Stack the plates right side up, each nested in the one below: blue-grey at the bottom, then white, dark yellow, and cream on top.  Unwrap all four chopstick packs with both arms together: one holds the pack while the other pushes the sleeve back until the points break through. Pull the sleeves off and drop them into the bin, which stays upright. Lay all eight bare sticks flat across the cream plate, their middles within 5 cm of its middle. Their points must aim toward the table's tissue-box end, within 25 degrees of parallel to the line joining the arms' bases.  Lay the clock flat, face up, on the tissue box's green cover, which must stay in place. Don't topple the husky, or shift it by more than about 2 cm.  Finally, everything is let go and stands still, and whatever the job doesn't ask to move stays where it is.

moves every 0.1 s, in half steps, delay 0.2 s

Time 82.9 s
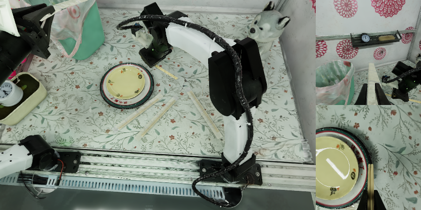C565 R481655366465592520562507578008 L435569342535504593593505464012

R371498469516414521493 L423510578476508506490
R394504472511428517493 L416510582480506501490
R426516471505448514493 L419518578484506497490
R446526476501464512493 L427520573488504495490
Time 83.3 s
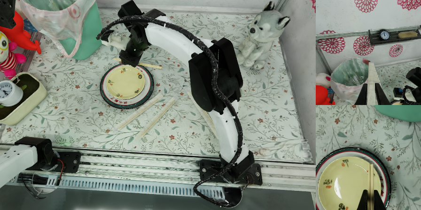C565 R461652365451586512523500597008 L415567355524514596597505475013

R464534477497476508493 L446524564490506497490
R469536482495484508493 L458516555494504496490
R471534484495488508493 L481510570488502501490
R471530484493490509493 L494514589480498503490
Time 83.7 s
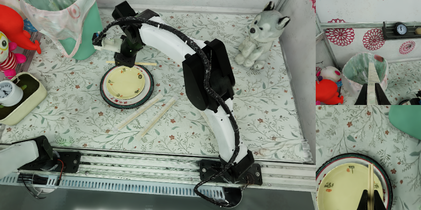C565 R458653364449585508512498599008 L402572366522522595598499478012

R473528484492492507493 L512524613464492507490
R473526484492492507493 L523544623453488509490
R473524484492492507493 L523556619447484510490
R473522484495492508493 L514566607443480510490
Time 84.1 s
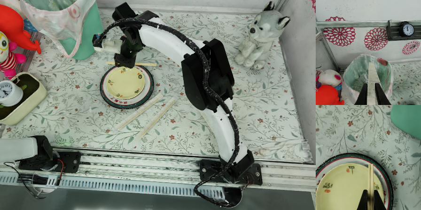C565 R458654364448585507511498599008 L404569383521532593598499478012

R477518488494494506493 L504568578448480508490
R483510491496496506493 L500566554454482507490
R492504497 L496566522464486505490
L494554506474492502490
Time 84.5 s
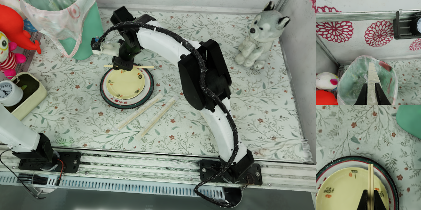C565 R455657362446584503508501600008 L408571399514549586599500484012

L494550500480494499490
R504502500 L496538506486496499490
R504502500 L497532510490498499490
R504500502 L499528512492498499490
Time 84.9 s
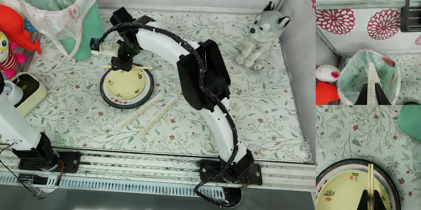C565 R454657362445583503507501600008 L408575398510556582599501487012

R504498502 L499526512494498498490
R502498502 L499522512
R502498502 L501516508
R502498502 L500510504
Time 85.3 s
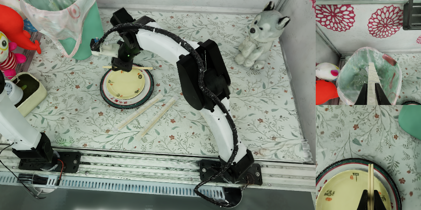C565 R454657361445583503507501600008 L407577399510558581599500488013

L500508502
R502498502 L500504502
hold
L502494502
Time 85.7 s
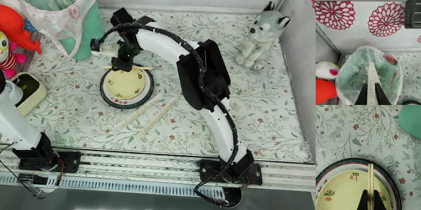C565 R454657361445583503507501600008 L407579399510559580599499489013

L500494502
L500494502
L502494502
L500496502
L500496500
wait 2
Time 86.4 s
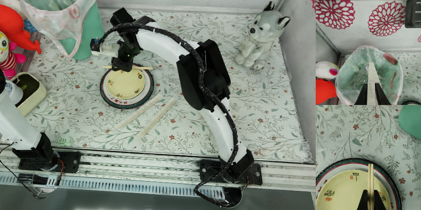C565 R454657361445583503507501600008 L407578400510559580599499489013

hold
hold
R502504500 L500500498500502500524
R500512500 L502500498500502500524
R500528498 L502500498500502500519
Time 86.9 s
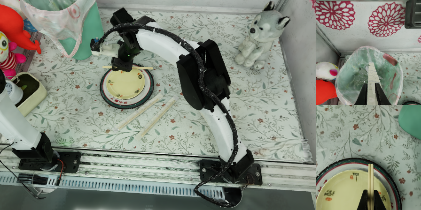C565 R454657361445584503507501600008 L407578400510558581599499489016

R498544498 L500500498
R496546500
R492542505
R490532507 L499492484
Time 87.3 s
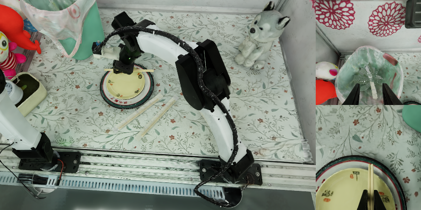C565 R455662360446584502508503600008 L407579400510559580599499489035

R490528505 L500484468
R492524503 L504486440504502500500
R494522500 L510484413510504499500
R494522500 L519502396518508499500
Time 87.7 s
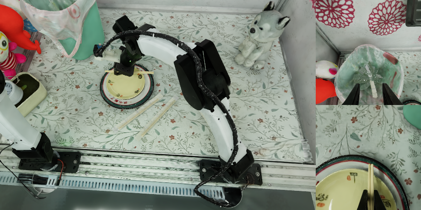C565 R455664361445583503508501600007 L407580398510560579599499489035

R496522498 L527508402528512498500
R496522498 L534524413532514496500
R498518498 L541528425536516495500
R498510498500500498514 L539526435536516495500
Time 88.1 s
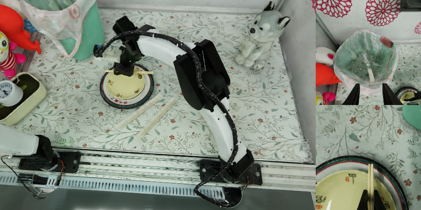C565 R455665361445583504508501600007 L410588378512557581599498486035

R496502498500500500510 L540522437536516495500
R496498498502500500507 L537518433538516495500
L539526427536516493500
R500488500 L537528427534516494500
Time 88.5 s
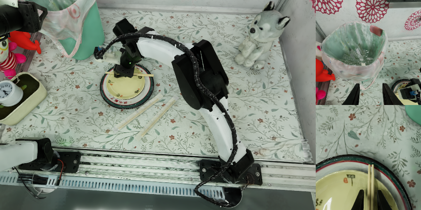C565 R454667361445584503508501600017 L415599364519547586598499479035

R502478500502500502500 L535524431532516494500
R500452502507500508500 L530516446526512494500
R500426502511500509500 L527514454522510494500
R498406502515500513500 L520506468516508495500
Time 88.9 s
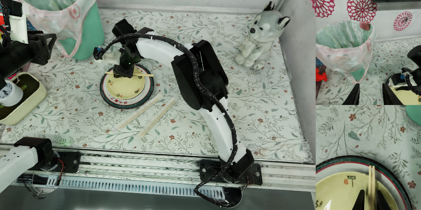C565 R454667361446584503508501600017 L420608351527535590596500471035

R496384506519500517500 L512504477512504495500
R502394506517502515500 L505500492508500495500
R506416504511504509500 L504496498504500496500
R544436495502516500500 L500494502
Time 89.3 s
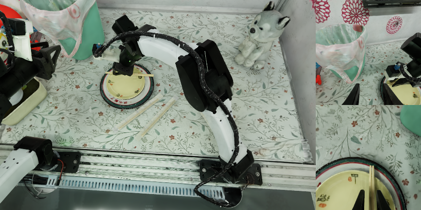C565 R454658361442581508508496600017 L423609346532528591594501466035

R579446486493530492500 L498492502
R625444477487546485500 L498492502
R649438479485558481500 L498494502
R665448480484566477500 L500494502
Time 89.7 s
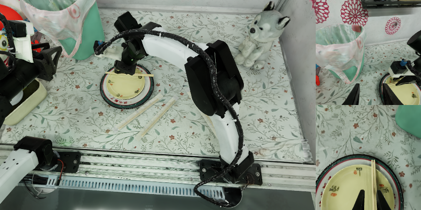C565 R462655357446584510517499599017 L423609346532527591594500466035

R669468476480568475500 L500496500
R670496468478568474507 L500496500
R672514463478570474507
R668526464480568473508
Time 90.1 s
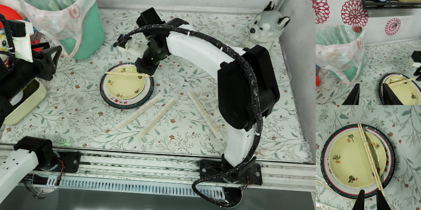C565 R486650354461590517548504588019 L423609346532527591594500467035

R660530466482564475500
R642530474486558479500
R630534474489554481500
R611530478493544482500
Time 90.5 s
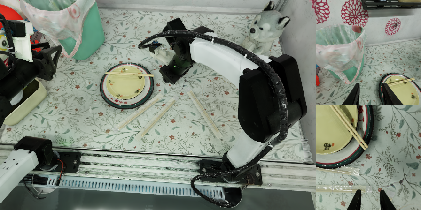C565 R511659348479597515574505567027 L423609346532527591594500467035

R593526483497538484500
R564518495501526490500
R544514503506518494500
R525516508508510497500
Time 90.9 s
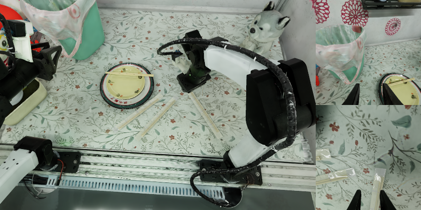C565 R527667343490599511586503550027 L423609346532527591594500467035

R515524509508506499500
R511522509506504500500
R509518511506504500500
R509510511
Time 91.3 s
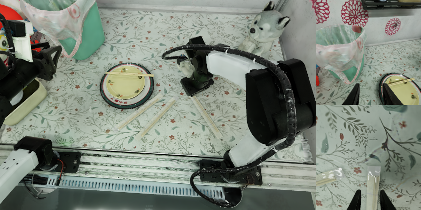C565 R528671343491599512588502548027 L423609346532527591594500467035

R511502507
R510498505
R510496503
R512496501
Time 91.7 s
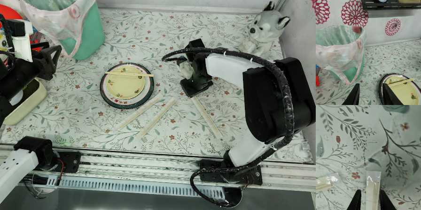C565 R528673344491599514588501548027 L423608346532526591594500467035

R512496501
R510496501
R508496499
R504496498
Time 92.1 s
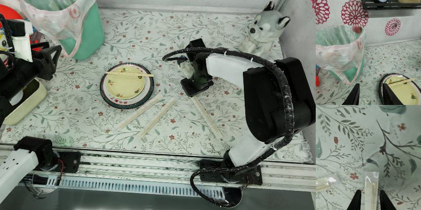C565 R529673344491599515588501547027 L423608346532526591594500467035

R502496498
hold
hold
hold
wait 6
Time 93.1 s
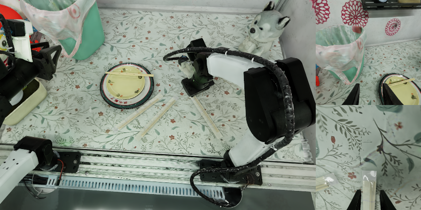C565 R530673344492599515589500546027 L423608346532526591594500467035

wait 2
R502500502
R504502502
R504508502
R504514502
R504522500
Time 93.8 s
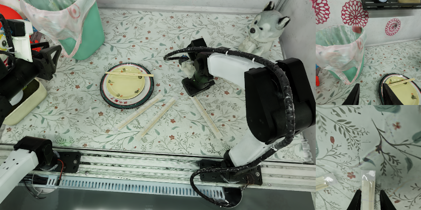C565 R530673344492599515589500546027 L423608346532526591594500467035

R502528498
R500530500
R498528500
R498526502
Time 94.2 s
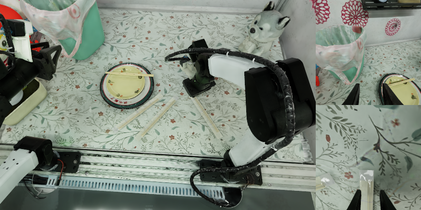C565 R531674344492599515589500545027 L423608346532526591594500467035

R500524500
R500522498
R500520496
R500520496
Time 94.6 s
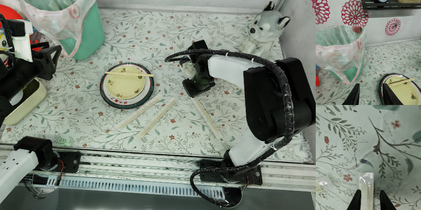C565 R531675345492598516589500545027 L423608346532526591594500467035

R500520496
R500518496
R500510498
R498504500500500500473
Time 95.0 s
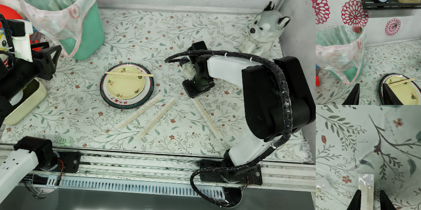C565 R531677344492599515589500546027 L423608346532526591594500467035

R498502500500500500473
R500502500500500500488
R500502500500500500488
R500502500500500500488
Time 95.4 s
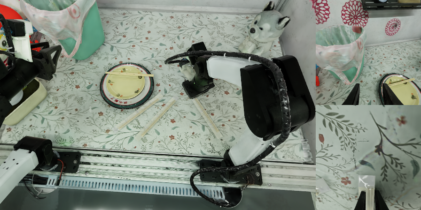C565 R531677344492599515589500546013 L423608346532526591594500467035

R500490500
R500482498
R500460500498504500490
R502440504498506500490
R507428516494524502490 L516506495502502502500
R514424523492542505490 L529512492504504502500
R524432524486562505490 L565526481508510501500
R528446520480572505490 L584540476510512501500
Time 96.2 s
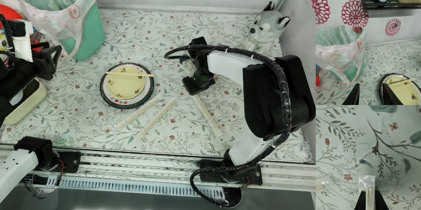C565 R531670347492599514592501540013 L426608345534526590594501465035

R529458514474578506490 L596552473512510501500
R529466510472578506490 L589544478514504499500
R527464510472582506490 L587538482518500495500
R525460512472584506490 L589536486517498491500
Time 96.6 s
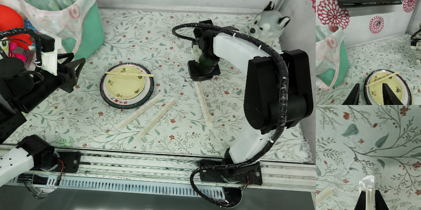C565 R536664354494599510600505507013 L444616338548525584586505450035

R525458514472586504490 L595536483519500489500
R527458512472588502490 L597530481519502485500
R527460506472584502490 L599522479520502478500
R524462502472580500490 L601512477520504472500
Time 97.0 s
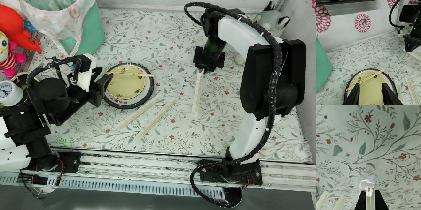C565 R540659360494600503594507467013 L463627333554523581582510443035

R520468495474566500490 L602510475518508471500
R513472491478554500490 L604502474518510467500
R507480481482536499490 L600498473515510465500
R503484480486522501490 L602490473513512465500
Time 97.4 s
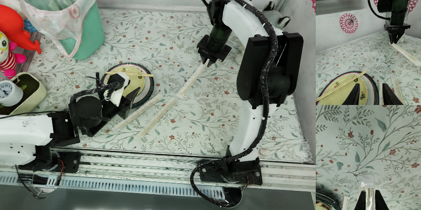C565 R543655364493600497578504438013 L482637328560518578577511437035

R503486482490514501490 L594478475513512465500
R501486486492508501490 L586480476510510467500
R501488490494506500490 L561484482508508475500
R501488490496506500490 L541488485507506481500
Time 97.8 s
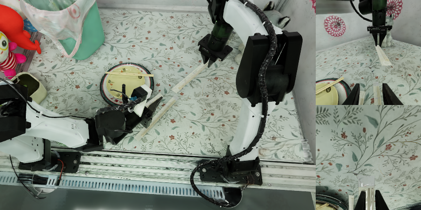C565 R543655362492599493574501433013 L499641324567509573573505432035

R501490492496504500490 L516488493505502488500
R502492494 L506490496503502492500
R502494496 L500494496
L498500496
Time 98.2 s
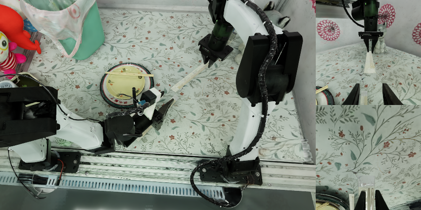C565 R543653361492599491572500431013 L505640322569502572572500430035

L498502496
L498504496
L498506496
L498508496
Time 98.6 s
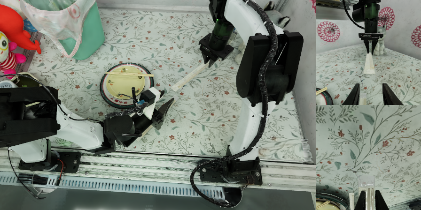C565 R543653361492599491572500431013 L505639322570501572572499430035

L498508498
L496508498
L496506498
L496506498
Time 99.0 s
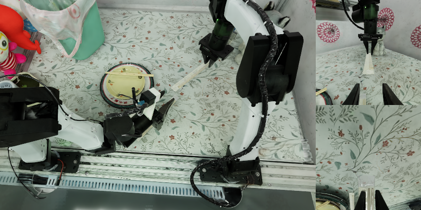C565 R543653361492599491572500431013 L505639322570500572572500430035

L498504500
hold
hold
hold
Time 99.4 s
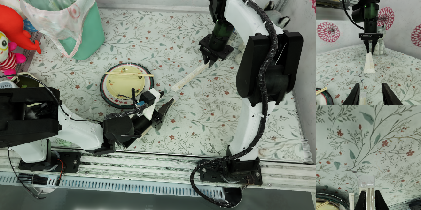C565 R544653361492599491572499431013 L505640322570501572572500430035

L509502509
L515504517
L539506535
L558502552
L565498561
L562500556
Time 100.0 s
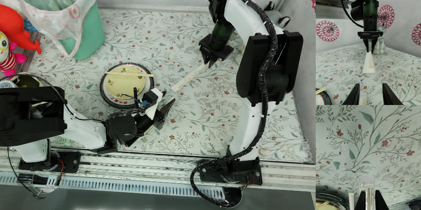C565 R544653361492599491572499431013 L508641325569501572572501431035

L545502537
L532502522
L517502511
L513500507
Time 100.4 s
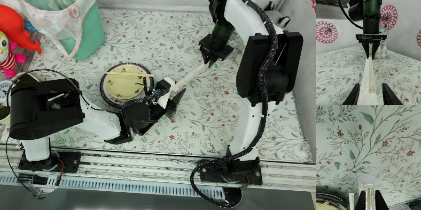C565 R544653361492599491572500431013 L515641332569501572572500431035

L511498509
L509496509
L509496509500500500464
L509496509500500500464
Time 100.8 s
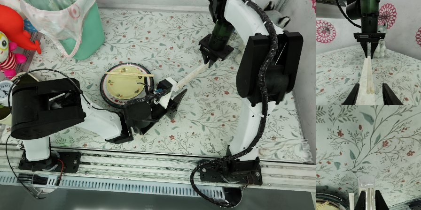C565 R544653361492599491572500431013 L516642332570502571571501430035

L507496508500500500486
L504498504500500500488
L502500502500500500488
L502500500500500500488
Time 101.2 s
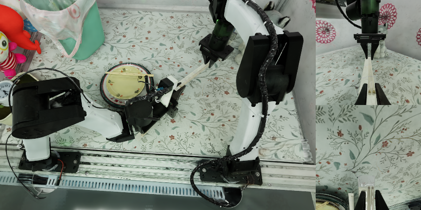C565 R544653361492599491573499431013 L517641333570502572572501430012

R494496494
R489494491
R474488476
R465482464
R450478453
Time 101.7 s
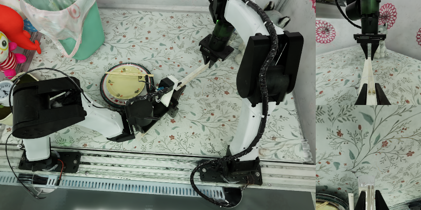C565 R544653360492599491572500431013 L517641333570502571571501430012

R442476444
R429478431492500505490
R414478420487500509490 L496500504
R408478414485500513490 L496502506
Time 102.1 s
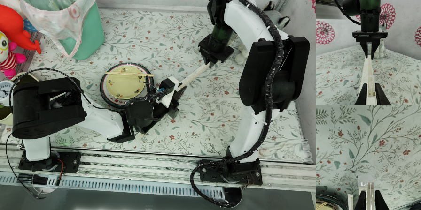C565 R542651358498600498572500430013 L517641332570501571571502430012

R424478421487502511490
R441482432489504509490
R445482440489504509490
R454486451488504507490
